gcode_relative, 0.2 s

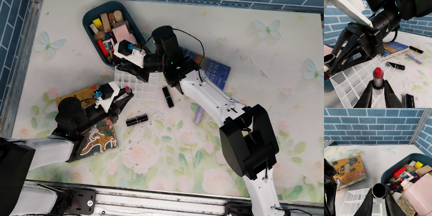R 433 160 105, 4 93 -36, 100 -3 2, 20. L 344 130 88, 66 -71 -24, -73 -68 2, 20. Camera 152 5 750, 23 2 -97, 9 -100 0

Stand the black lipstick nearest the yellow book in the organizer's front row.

T1 G91 G1 X-0.1 Y0.2 Z-2.1 A0.0 B0.0 C0.0 S15.1
T2 G91 G1 X0.4 Y-0.3 Z-1.3 A0.0 B-0.2 C0.0 S14.5
